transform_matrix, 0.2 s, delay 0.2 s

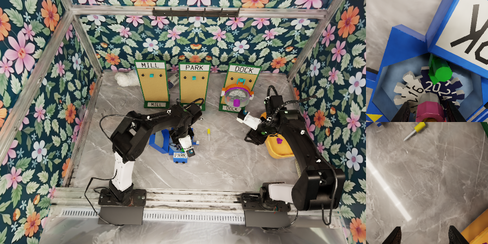R 249 -237 155, 20 30 -93, 82 -58 0, 52. L 262 63 42, -1 2 -100, -42 91 2, 38. Camera -187 37 990, 51 2 -86, 3 -100 0
right matrix: 0.539 0.817 0.203 0.249 0.762 -0.576 0.296 -0.237 0.360 -0.005 -0.933 0.155; gripper: 0.052
left matrix: -0.908 -0.419 -0.006 0.262 -0.419 0.908 0.019 0.063 -0.002 0.020 -1.000 0.042; gripper: 0.038

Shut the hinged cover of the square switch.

right matrix: 0.539 0.818 0.203 0.249 0.762 -0.576 0.296 -0.237 0.359 -0.005 -0.933 0.155; gripper: 0.053
left matrix: -0.825 -0.565 -0.004 0.264 -0.565 0.825 0.008 0.061 -0.002 0.009 -1.000 0.097
